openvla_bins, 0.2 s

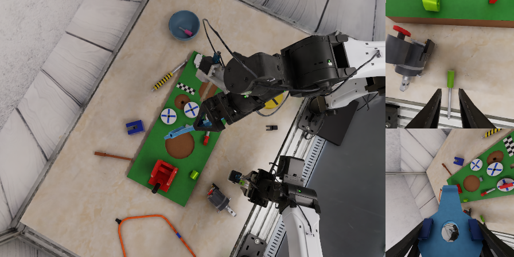R 39 -20 533, -60 39 70, 63 -31 71, 82. L 176 182 767, -39 5 92, 36 -91 20, 29. Camera 845, 0 -13 -99

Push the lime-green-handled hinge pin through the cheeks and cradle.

128 128 128 128 128 128 111 126 127 134 128 130 131 78
